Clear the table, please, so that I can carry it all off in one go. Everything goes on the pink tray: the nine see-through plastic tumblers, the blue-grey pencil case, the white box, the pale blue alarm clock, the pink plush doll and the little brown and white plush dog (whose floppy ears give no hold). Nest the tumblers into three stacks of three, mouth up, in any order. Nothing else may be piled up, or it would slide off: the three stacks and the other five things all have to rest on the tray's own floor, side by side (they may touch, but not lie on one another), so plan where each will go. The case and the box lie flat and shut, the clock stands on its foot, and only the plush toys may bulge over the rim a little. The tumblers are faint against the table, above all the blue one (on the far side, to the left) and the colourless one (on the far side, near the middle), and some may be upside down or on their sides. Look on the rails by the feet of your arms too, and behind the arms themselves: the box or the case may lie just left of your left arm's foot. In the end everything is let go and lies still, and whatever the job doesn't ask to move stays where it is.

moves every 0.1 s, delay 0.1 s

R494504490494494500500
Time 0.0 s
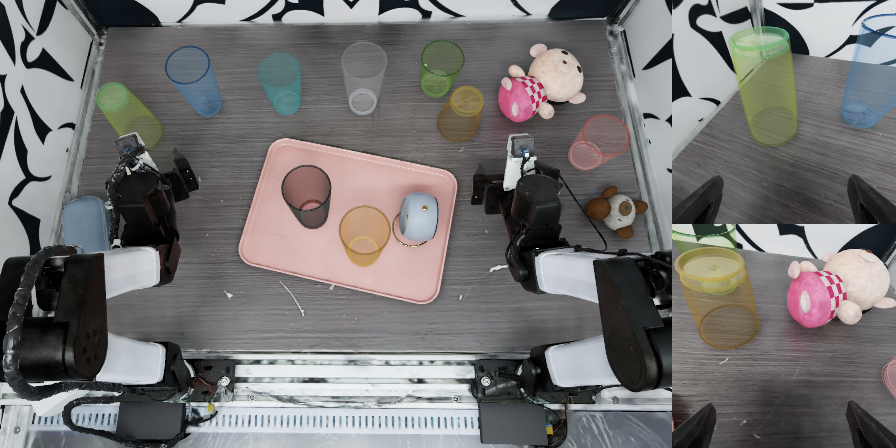C571 R571704346503550586599486504090 L408696351461539584592505540091

R488509480488489500500
R480500470486483501500
R475492465486479502500
R478495469488482501500
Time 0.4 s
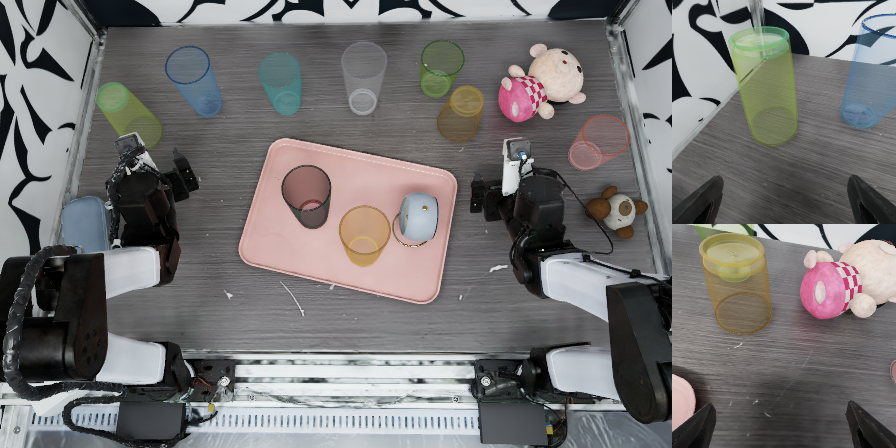C571 R568703341496556583598487514090 L408696351461539584592505540091

R476496468487480501500
R472495468486478502500
R467483469487475503500
R464473472490474504500
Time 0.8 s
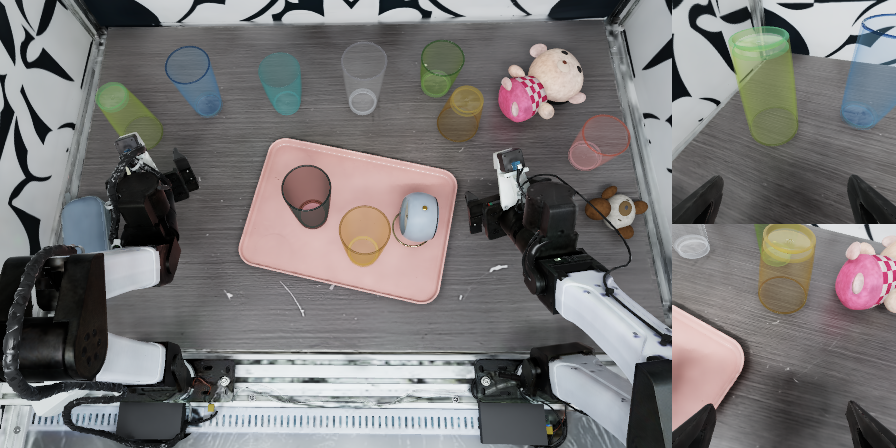C571 R562700332481564574594491532090 L408696351461539584592505540091

R463474472491473504500
R462478469491472504500
R461479468493471504500
R460476469496471505500
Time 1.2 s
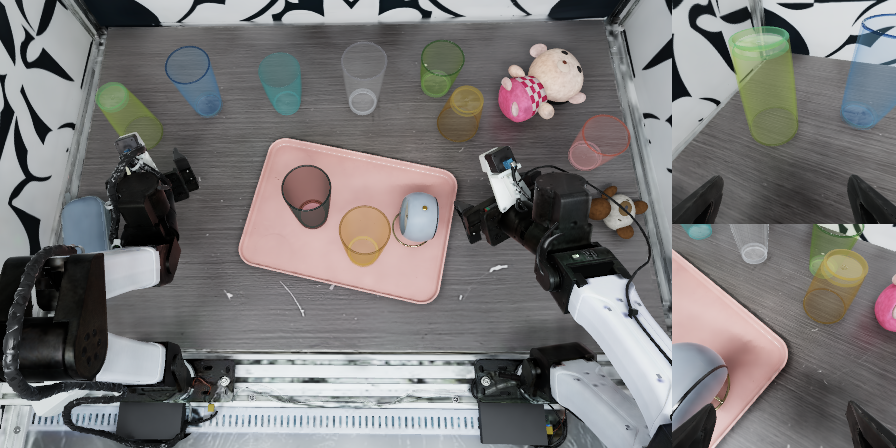C571 R554691326463567564585496553090 L408696351461539584592505540091

R460473470500471506500
R459472471502471508500
R460472471504471509500
R460472472506472509500
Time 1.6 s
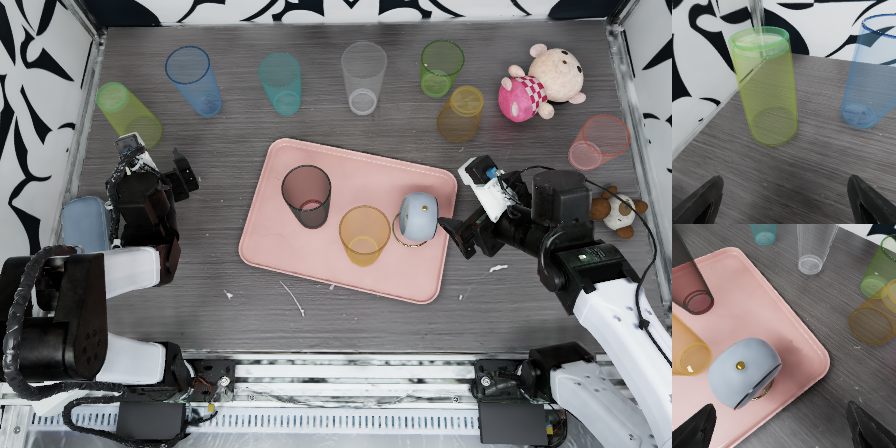C571 R544685318445566552569500572090 L408696351461539584592505540091

R460473472506473509500
R460473472506475509500
R460474474506476509500
R461476475505478509500
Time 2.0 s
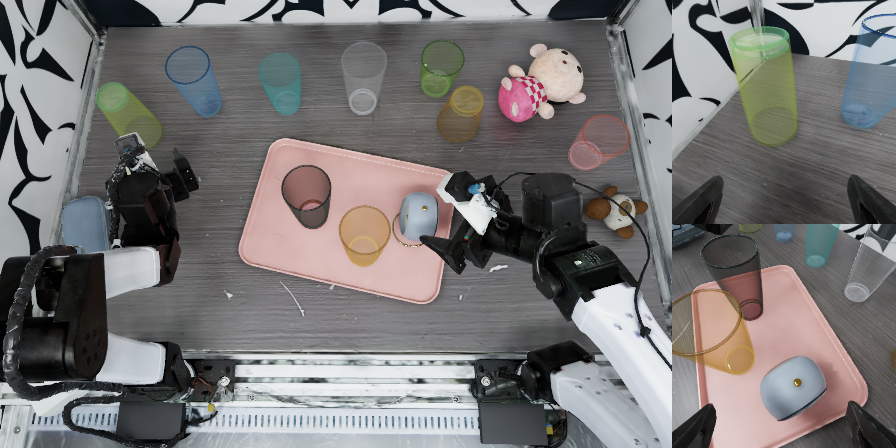C571 R534681311431560540550500587090 L408696351461539584592505540091

R471479483505483507500
R472481490505486507500
R473483495504487506500
R471485495504487506500
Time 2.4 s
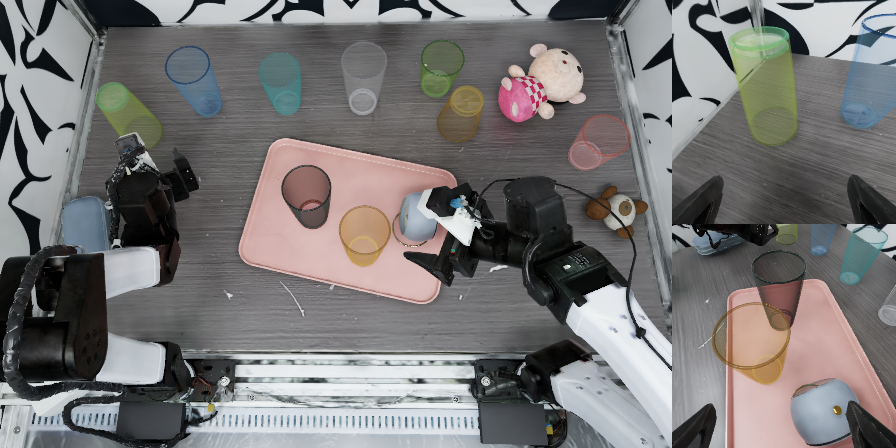C571 R526679306423557530536501593090 L408696351461539584592505540091

R477484497504490506500
R481486499504493506500
R484489500503494505500
R484492500502495505500
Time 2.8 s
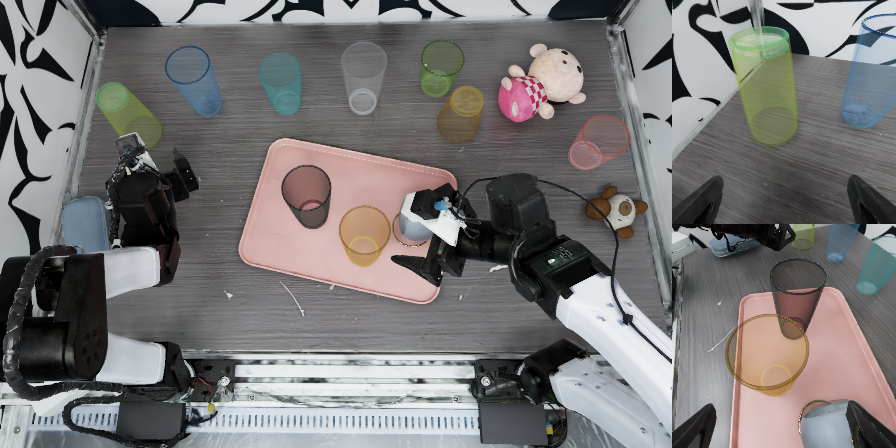C571 R521679306421556524530500596090 L408696351461539584592505540091

R486494500501496504500
R487494499501496504500
R488496499500497503500
R488497499500497503500
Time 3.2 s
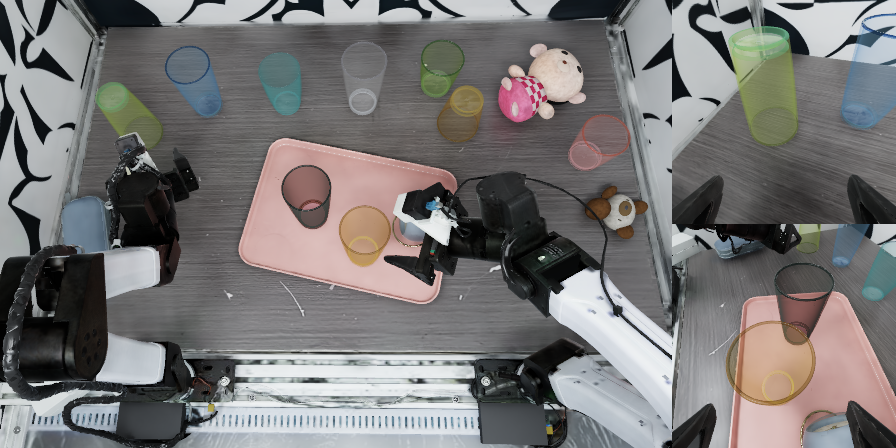C571 R518680306419555523527500596090 L408696351461539584592505540091

R491496499500498503500
R493495500501498503500
R495494500
R496495499
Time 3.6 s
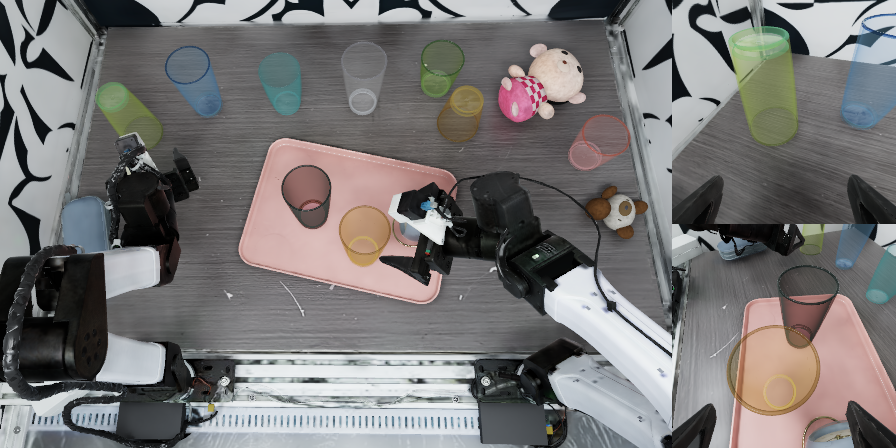C571 R517680306419554522526500597090 L408696351461539584592505540091

R496496499
R496496499
R496497498
R497497498
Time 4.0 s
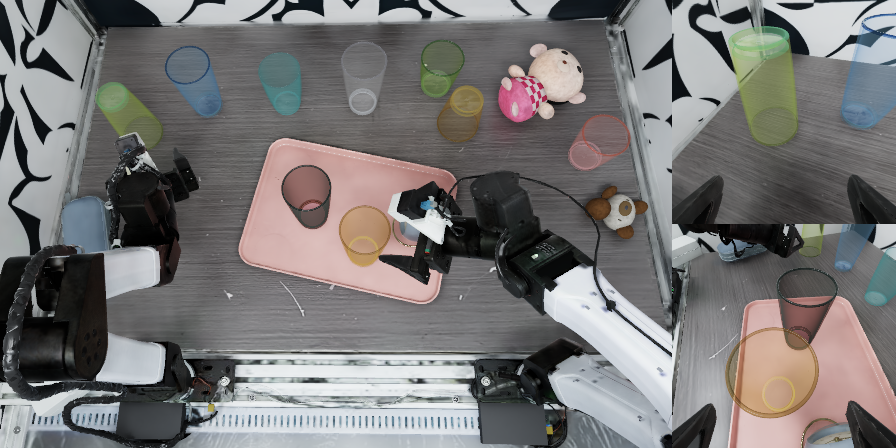C571 R516680306418554522526500597090 L408696351461539584592505540091

R498497498
R499498498
R499498499
hold
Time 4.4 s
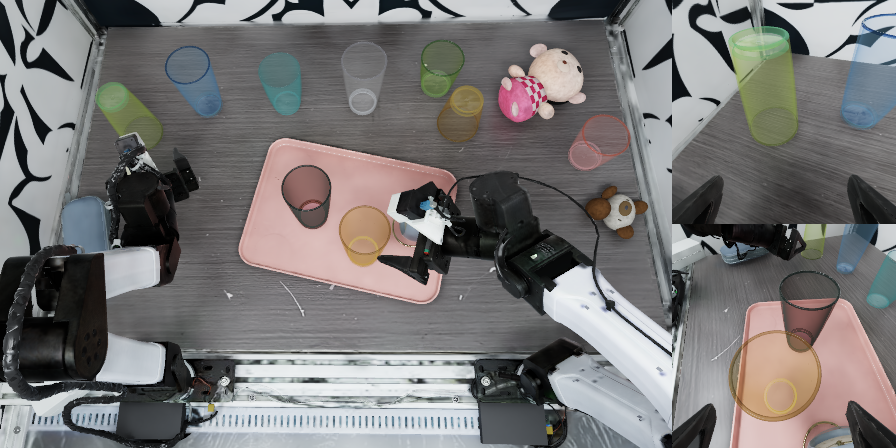C571 R516680306418553521525500597090 L408696351461539584592505540091

hold
hold
hold
R497504503501501501500 L508500497498505500500
R494509505502501501500 L516501493495509500500
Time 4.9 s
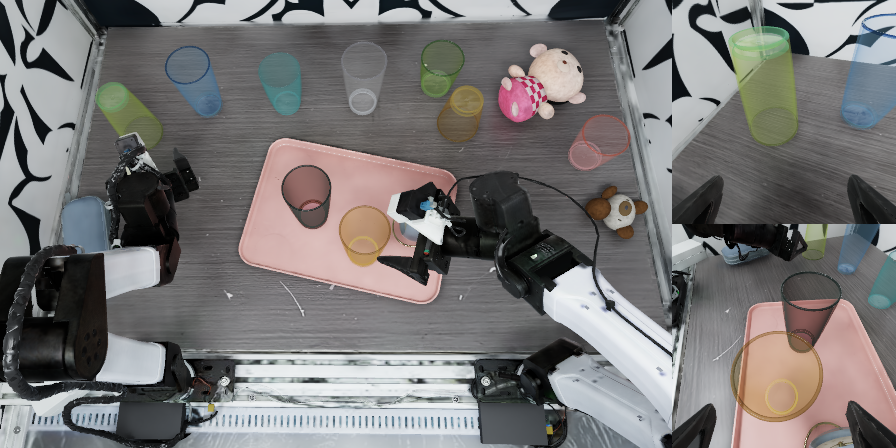C571 R515680306417552521524500597090 L408697351462539584592505539091

R487519505 L526498488495514500500
R483529504 L533493486496518501500
R481528505 L537493484496521501500
R482521508501504500500 L538496483496522501500
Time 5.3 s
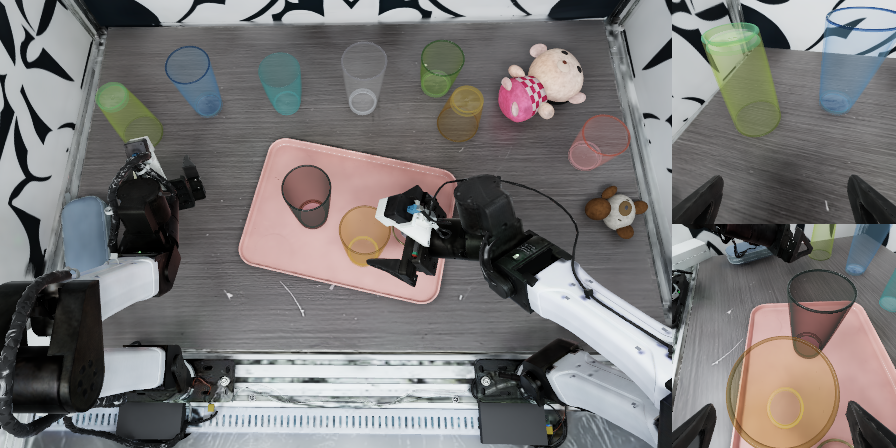C571 R510685305416552517521502598090 L415695348473542587596506527091

R485510511502505500500 L538497481495524501500
R488507510502504500500 L538498479495525501500
R490505509502504499500 L537496479495525501500
R490503509502504499500 L537495479495525501500
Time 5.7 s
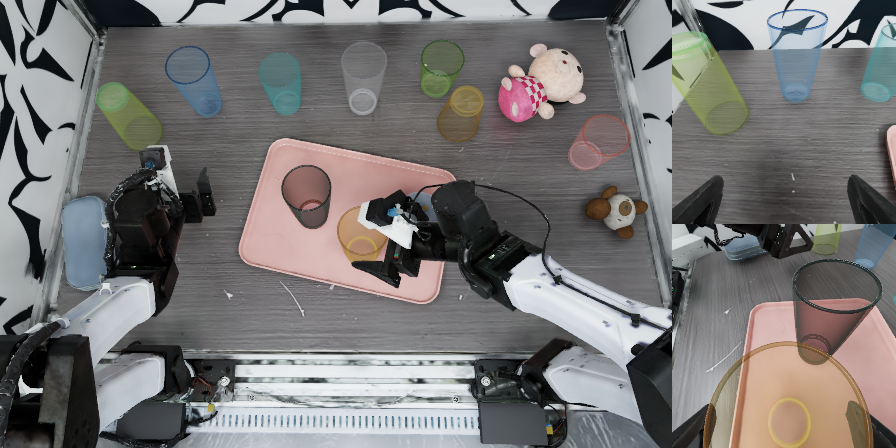C571 R505690306416552517521503598090 L425692342491543590600506507091

R493500509502503499500 L536495478495526501500
R496498509503503500500 L535494477495526500500
R498497509503503500500 L534493478495526500500
R499497508503503500500 L534490479496526500500
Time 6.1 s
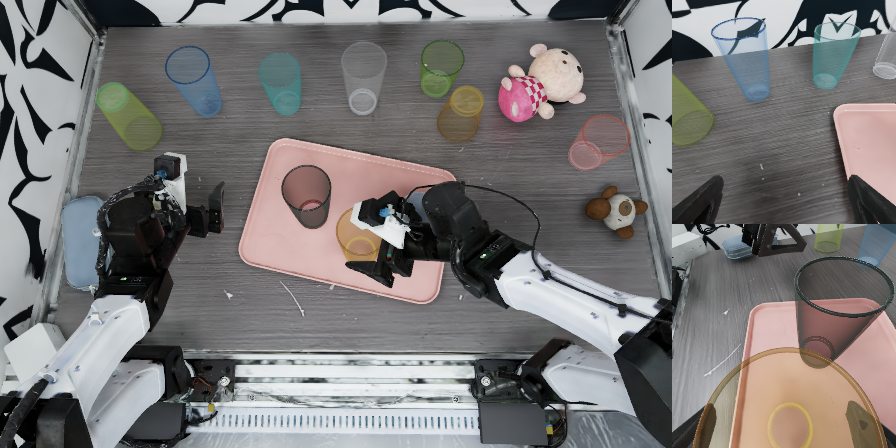C571 R503691306416552517521503598090 L435689336513546588598506483091

R499498508502503499500 L533486481497526500500
R499498508502503499500 L532479483498525500500
R499499507502503499500 L531476483499525500500
R499500505502503499500 L531476482499525500500
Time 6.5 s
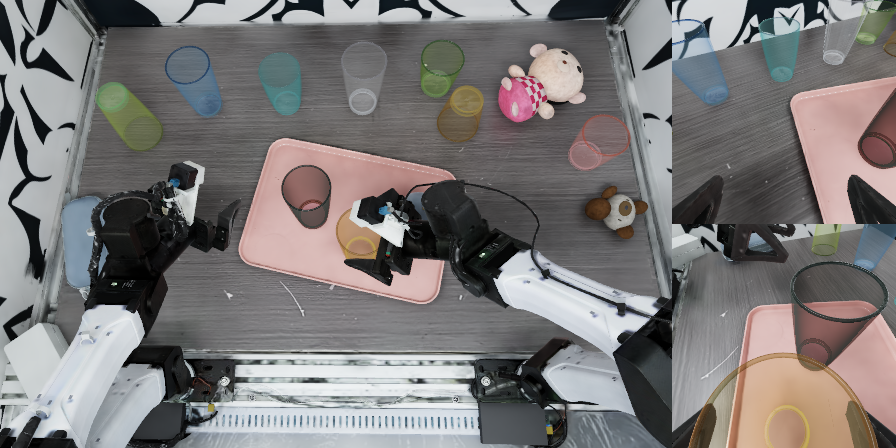C571 R502690307416552518522502598090 L444687330533549581592504460091

R499500504501502499494 L532476482499525500500
R500500504501502500494 L532476482499524500500
R500499504501501500488 L530476485500522500500
R500499502501501500488 L530477487501521500500
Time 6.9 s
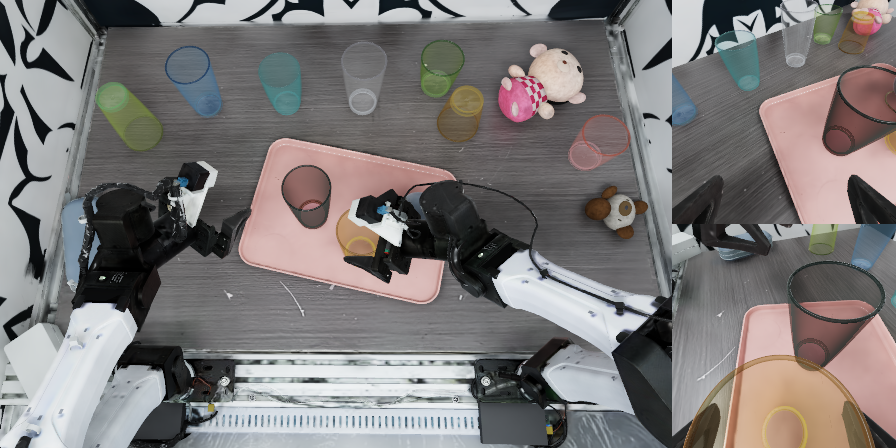C571 R502690308417552519523501597083 L452681325548551571582503443091

R503497499498501497488 L526480490501518500500
R506495495494501495494 L524483492501515500500
R510486490493502493494 L521486494501513500500
R513477485492503493494 L520487495501512499500
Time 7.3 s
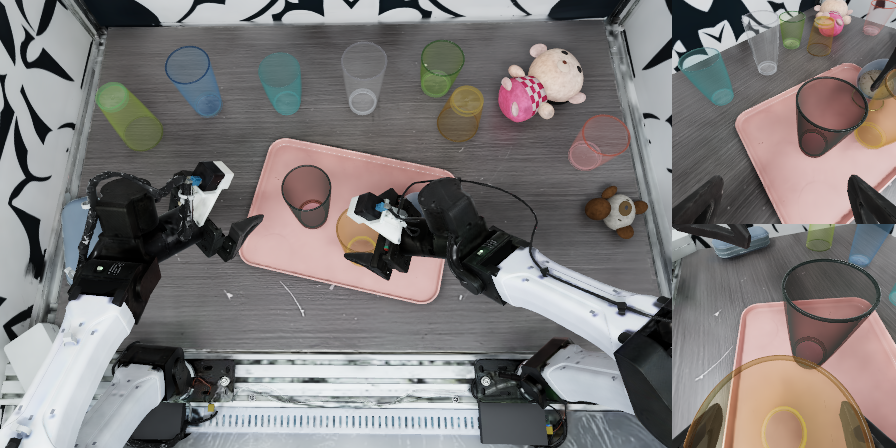C571 R503690308419555520525503597081 L459677322559551563572503431091

R514469476494503493504 L518488497502510499500
R514468470494503493500 L518488497502510499500
R513481473494502493500 L514488498502508499500
R514485474496501496500 L514487500503508499500
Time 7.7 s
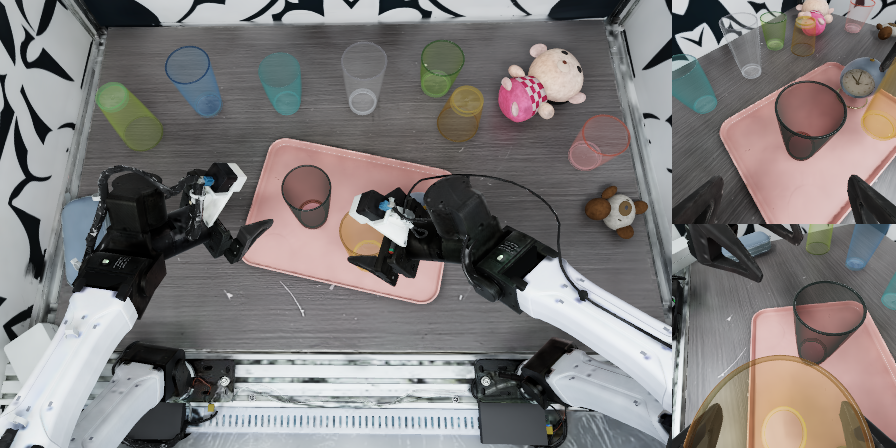C571 R504678303421558520527503596081 L463676321564552557566502425091

R514486475499500499500 L516488500503508499500
R518486476502499503500 L518490500502509499500
R523488480504498507500 L519490502503510498500
R530506488503499505500 L517490505503509498500
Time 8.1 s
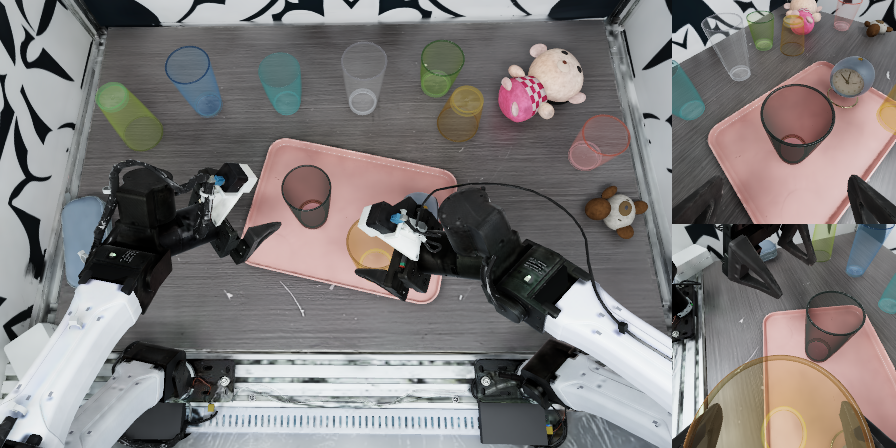C571 R508670297420556522528501596081 L467677320567553553561502421091

R533519493501498503500 L517490506504509498500
R522518495500497502500 L514488506505507498500
R517515494501495501500 L513487506506505498500
R513513493501494502500 L512487507506504498500
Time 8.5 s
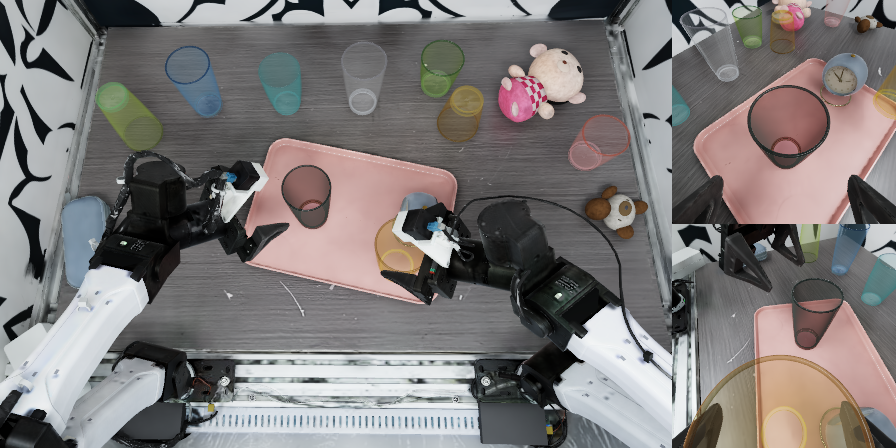C571 R517674297420553527532500595081 L470679321569554548557500418091

R515513495501495502500 L512488508506503498500
R512511495501495501500 L509489508505502498500
R507510493500494501500 L507489508504501498500
R505510492500495501500 L506490507504501498500
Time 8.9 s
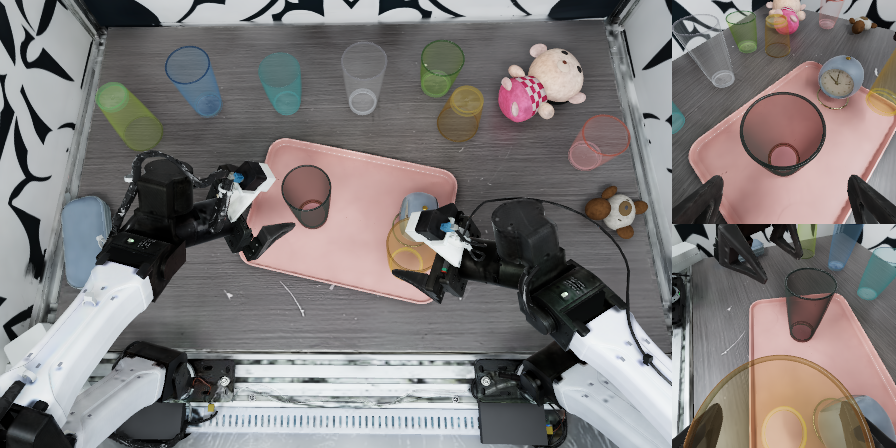C571 R521676298419552528532499595081 L473679321571553547555501416091

R506514492498496501500 L506492506503501498500
R506514493498497501500 L506492506503501498500
R505512494499497501500 L506493505
R504510494500497501500 L506494505
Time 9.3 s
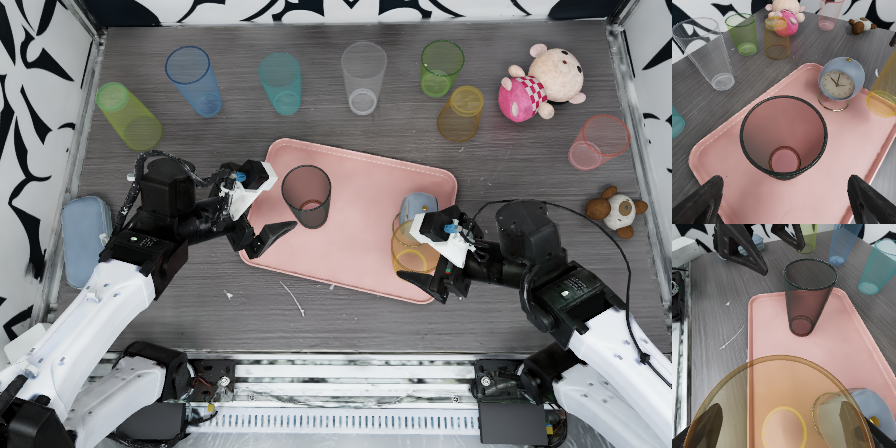C571 R523679298420553527532500595081 L474679322571552547554502416091

R503509494500497502500 L506494504
R502506494500496502500 L505495504
R501504494500496502500 L503495504
R500502494500496502500 L502495503
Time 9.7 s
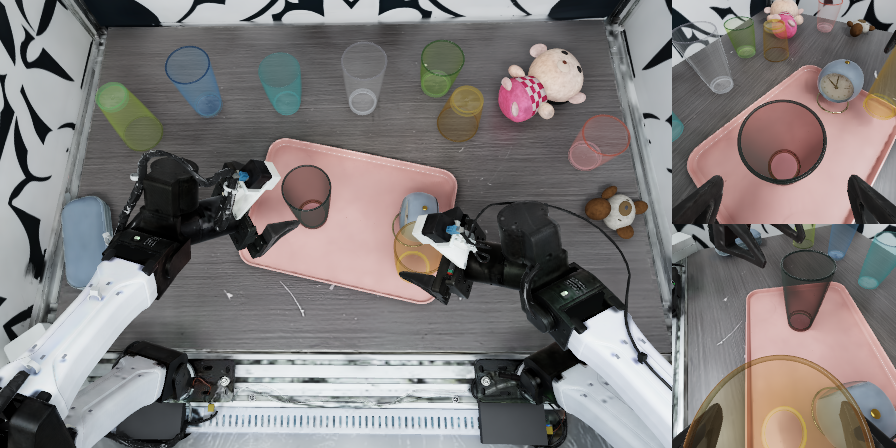C571 R524681299420554527532500595081 L475679322572551547553503415091

R499502494500496502500 L502495503
R499502494500496502500 L502495503
R499502494500496502500 L502496503
R500503494500497502500 L501496502
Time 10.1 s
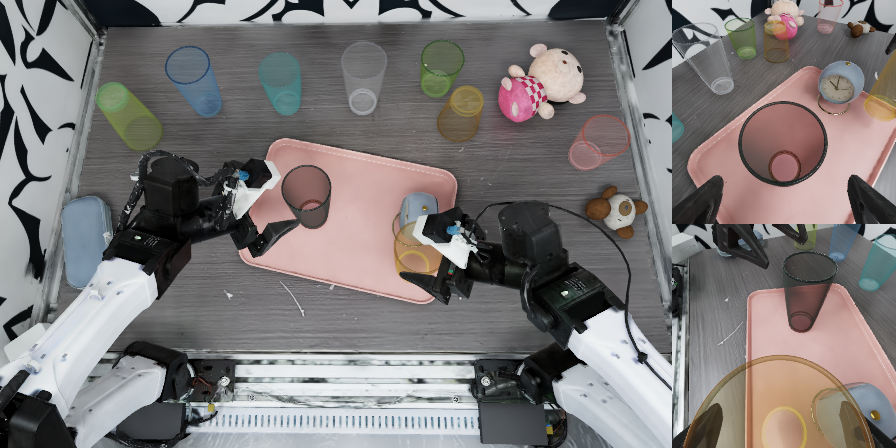C571 R524681298420553527531500595081 L475679322572551547554502416091

R500503495 L501497502
R500500497 L501497501
R499498499 L500497501
R500498501 L500497501
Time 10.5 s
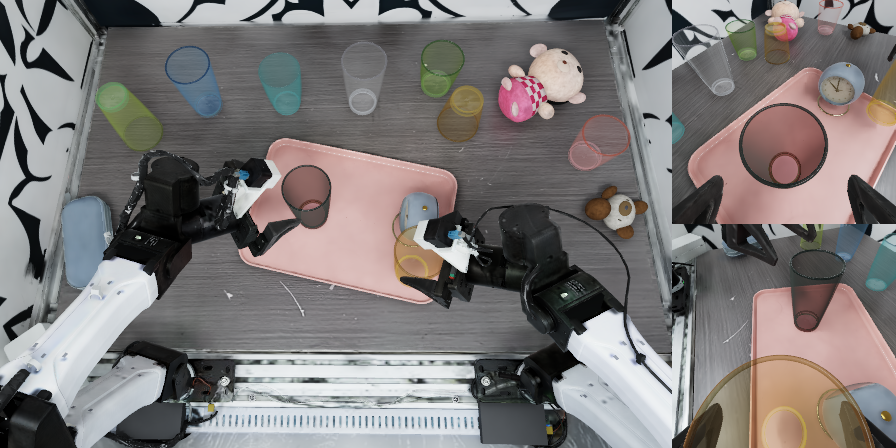C571 R524682297418552524529501596081 L475678323572550547554502416091

L500497501
L500498501
hold
hold
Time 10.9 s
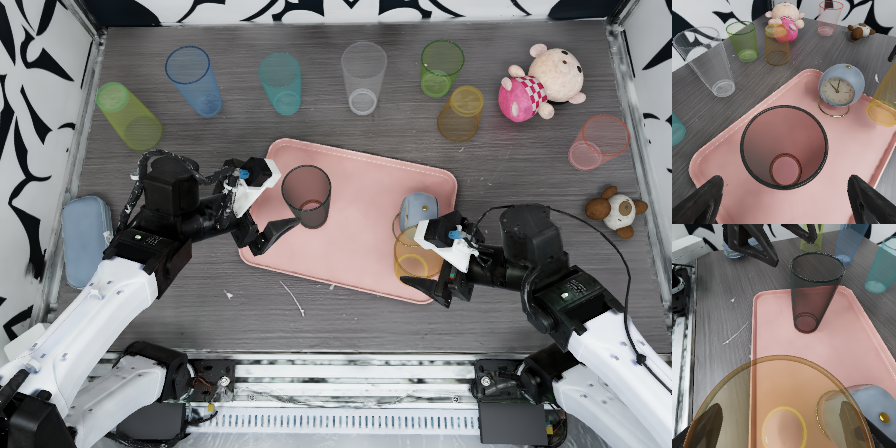C571 R524682297418552525529500596081 L475678323572550548554503416091

hold
R502505500 L502505504
R503511501 L505510508502499500500
R504516500 L512518512
R503519500 L518524513501499499500
R502517500 L519526511499499500500
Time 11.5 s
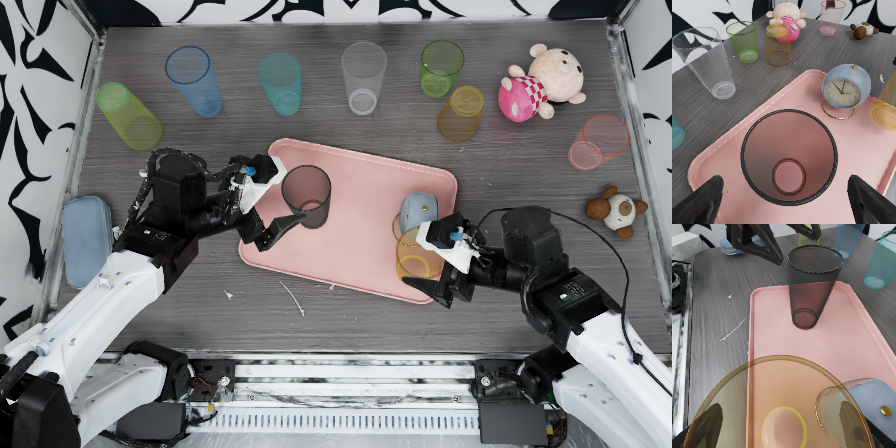C571 R525685297419552525530500595081 L478680326572550548553504416091

R500514500 L518524509
R500509500500499500500 L514515507
R499505499 L512509507500498500500
R499503500 L510506507
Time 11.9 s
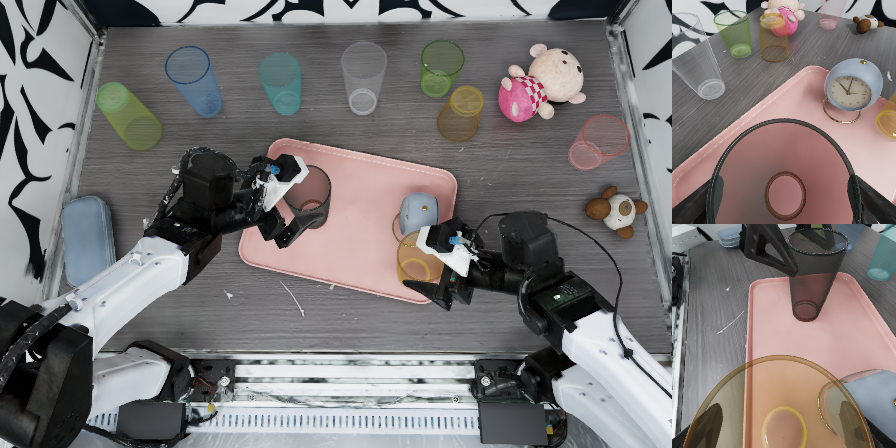C571 R526689297419553525530501595081 L484687328572551546553502415091

R499504499 L509504507
R500505498 L507501506
R500505498 L504499504
R500505498 L502499503
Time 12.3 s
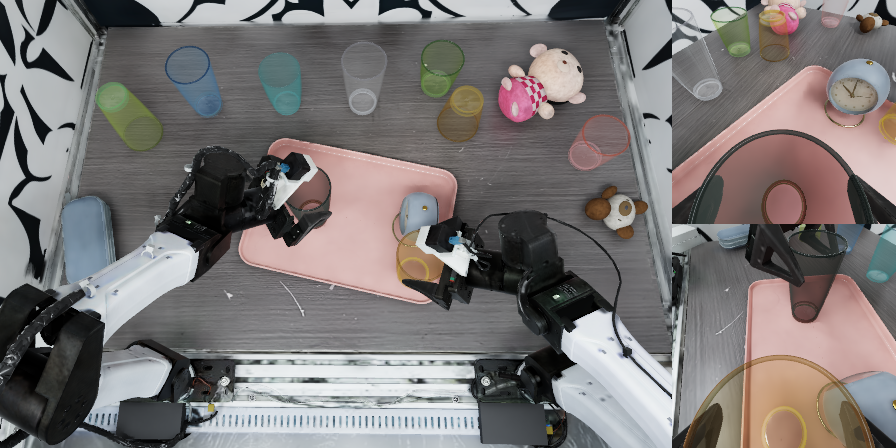C571 R526689297418552525530500596081 L487689329572552547553502415091

R500505499 L501500502
R500505498498499500514 L501500502
R500504499498500500509 L501501502
R500503499499500500507 L502501501
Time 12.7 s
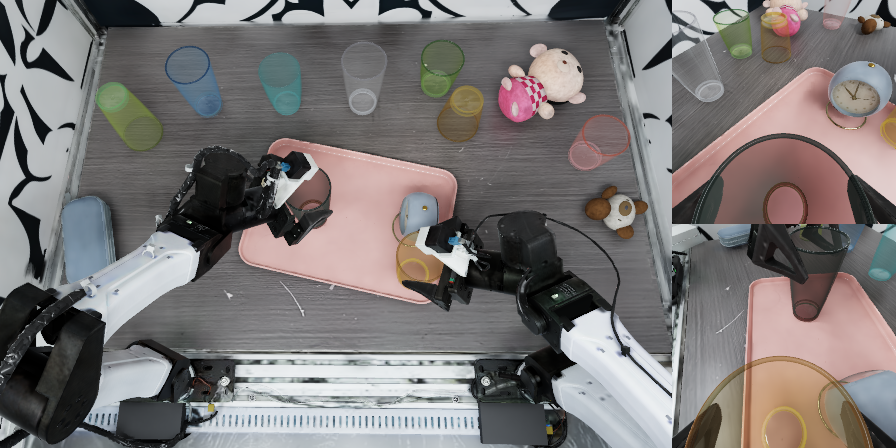C571 R526690297418552525529500596086 L487688330572551547554502416091

R500504499
R503502494495500498500 L501500501500501500494
R504498490492500496500 L500500501499500500494
R504484490492500496500 L500500501499500500488
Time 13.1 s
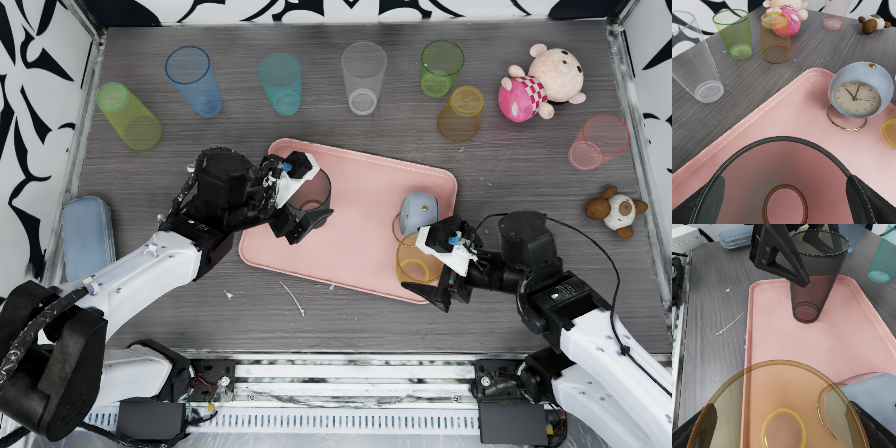C571 R526690297418552524529501596089 L488689330572551548554503416087

R503468493494500497500 L500501499499501500488
R502457496497500499500 L498499495496500501488
R502457496498500499500 L496496491493500503494
R513469503497505498500 L496481490492500503494
